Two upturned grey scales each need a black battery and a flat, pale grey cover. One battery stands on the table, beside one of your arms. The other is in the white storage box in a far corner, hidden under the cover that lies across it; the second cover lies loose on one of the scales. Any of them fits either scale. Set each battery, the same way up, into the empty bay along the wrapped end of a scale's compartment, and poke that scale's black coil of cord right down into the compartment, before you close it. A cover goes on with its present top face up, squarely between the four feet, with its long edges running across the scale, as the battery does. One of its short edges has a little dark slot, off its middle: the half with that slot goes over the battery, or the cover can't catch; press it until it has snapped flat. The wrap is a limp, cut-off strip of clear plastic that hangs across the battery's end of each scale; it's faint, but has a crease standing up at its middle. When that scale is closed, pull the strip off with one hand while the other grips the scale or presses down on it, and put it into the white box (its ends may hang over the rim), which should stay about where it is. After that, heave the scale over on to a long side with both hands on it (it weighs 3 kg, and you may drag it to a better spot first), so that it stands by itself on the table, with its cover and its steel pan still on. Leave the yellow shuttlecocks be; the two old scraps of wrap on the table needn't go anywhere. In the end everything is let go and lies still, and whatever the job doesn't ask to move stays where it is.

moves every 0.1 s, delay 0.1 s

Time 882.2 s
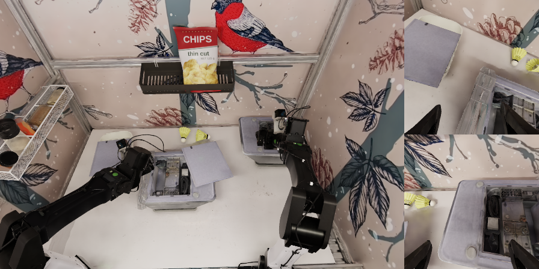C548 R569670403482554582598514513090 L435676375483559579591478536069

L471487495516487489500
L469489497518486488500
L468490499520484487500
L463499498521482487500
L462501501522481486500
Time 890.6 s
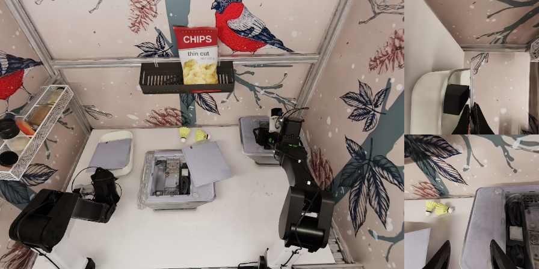C548 R560667405468544584594529520045 L389695378446520582491402519004

R475502499500494514500 L507447515509515495497
R475503498500494513500 L513446514509518495497
R474503497499493513500 L520446513509521495497
R477505496499493512500 L519450511509518496497
R475504495499493513500 L524447515512520496497
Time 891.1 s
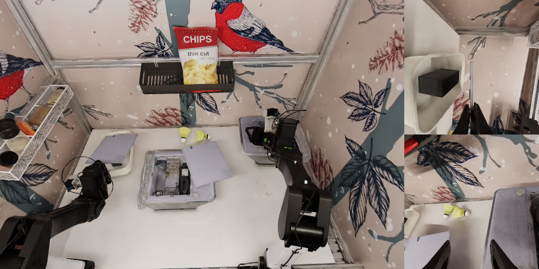C548 R551666406457537582587542527045 L392683380464525590488403522004

R473504493498492514500 L530448520512523496497
R469504492498491515500 L534450524513526496497
R467502491498489515500 L537448527515528496497
R468502489497489515500 L540449530516528496497
R469502488497489515500 L543452532516529496497
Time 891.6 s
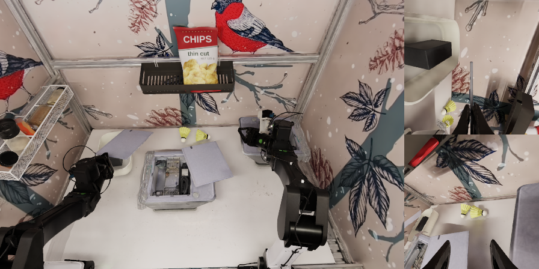C548 R542665404444529578577554534045 L403677385492527596488404526004

R477503490497492511500 L533459525515521498497
R477503489497491511500 L534460523515521498497
R476503488496490512500 L537458523516523498497
R472504485495489513500 L544456526518526497497
R470505483494488513500 L548455524518528496497
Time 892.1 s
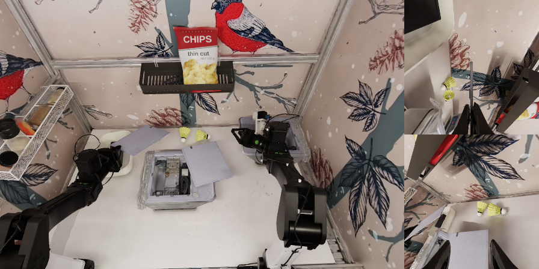C548 R533664401432521571563566541045 L416675394522528593490405530004

R470504481494487513500 L548456520519529496497
R471503480494487513500 L549453517521530496497
R472504479494487512500 L549453514522531496497
R473504478494486512500 L549454511522531496497
R474504477493486511500 L548456507522531496497
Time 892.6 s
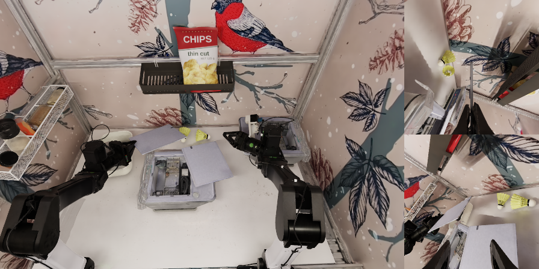C548 R524663396421514560548575545045 L430675399550525583492406532004

R475504476493486511500 L546457504522531496497
R475504475492486510500 L544460500522531496497
R476504474492485509500 L541463498522531496497
R483504480494489507500 L530465497521523497497
R485506481494490506500 L527468495520522497497
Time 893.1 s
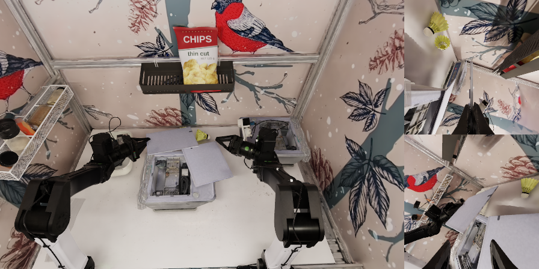C548 R515662388412507547532582547045 L444674401576517563496405530004

R486507481493490505500 L524470494520521497497
R485508481493490505500 L523471496520520497497
R489507485494492503500 L517472496519515498497
R491508486495493503500 L515474495518514498497
R492508487495494502500 L513474496518512498497
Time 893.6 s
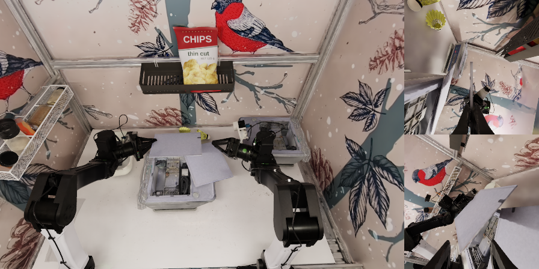C548 R511662383407504537522586547045 L451673398588512546499404528004

R491509486495494502500 L513475498518512498497
R491509486494494502500 L513478498518512498497
R491508487494494502500 L512479497517512498497
R492508487495494502500 L512479497517512498497
R493508490496495502500 L509478498517509498497
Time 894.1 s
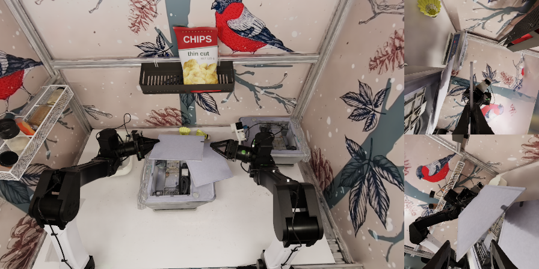C548 R509662380405503532518587545045 L454673397592510537500404526004

R495508492496497501500 L507478499517507498497
R496508494496498501500 L505478500516505499497
R497508494496498500500 L504479501516504499497
R497508494497498500500 L504479502515503499497
R497508495497498500500 L503481502515502499497
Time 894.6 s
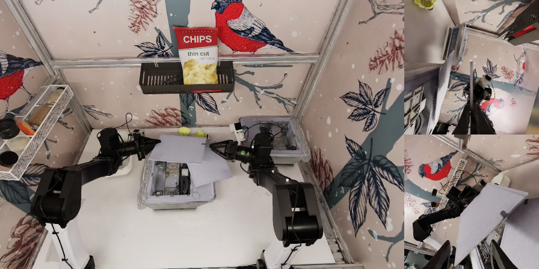C548 R508662379405502530516588545045 L456672397594508532500403524004

R497508496497499500500 L503482502514502499497
R498505497 L502485502512502499497
R499503499 L501488502509501499497
L500492501506500499497
L500495500504499499497
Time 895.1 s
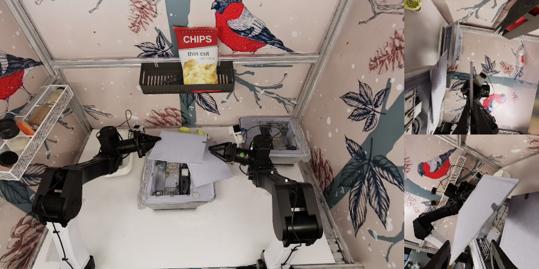C548 R507664378404503528515589543045 L456668397595504531500401514004

L500498500
hold
L499503500
L499504500497499500497
L499504500497499500497
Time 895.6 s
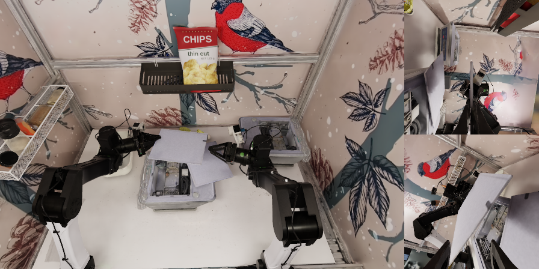C548 R507664378404503528515589543045 L456666397595502531499400509004

L499505500497499500497
L499504500
L499504500
L500503500
hold
hold
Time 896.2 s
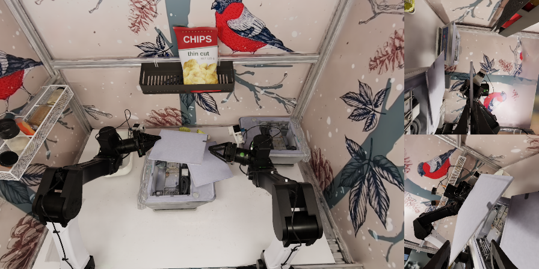C548 R507664378404503528515589543045 L456667397595502531499401511004

hold
hold
hold
hold
hold
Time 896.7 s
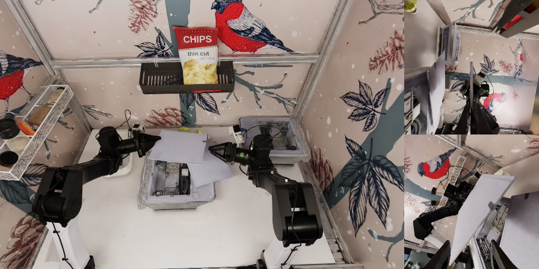C548 R507664378404503528515589543045 L456668397595503531499401512004

R498501501492500502495
R495502501484500505495
R492503502478500506500
R491503503475500507500
R492501504474501507500
R493500505474501508500
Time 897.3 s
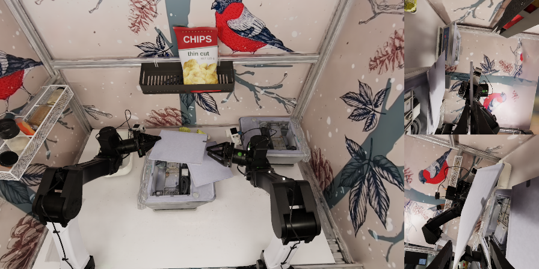C548 R504667377404503526508598519041 L456668397595503531499401512004

R491497506479501507500
R490495506485501505500
R490493507490501504500
R491490507494502503500
R492490509495502503500
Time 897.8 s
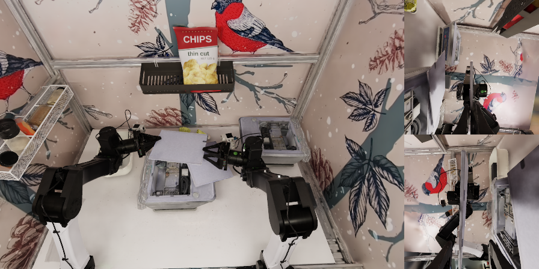C548 R500668378403504525502600495041 L456668397595503531499401512004

R492490508496502502500
R492490509497502502500
R495490507
R498492506
R500492506
